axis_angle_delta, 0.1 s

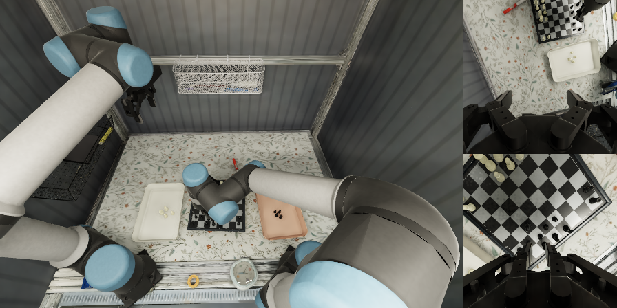R 207 47 97, 0 0 -100, -71 -71 1, 22. L 440 233 430, 0 0 -100, -97 26 0, 85. Camera -117 -55 876, 63 -1 -78, -2 -100 -1

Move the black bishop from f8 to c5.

right position: -2.1 0.4 -0.8; rotation: 0.71 -0.64 0.28 0.3; gripper: 2.2
left position: 0.0 0.0 0.0
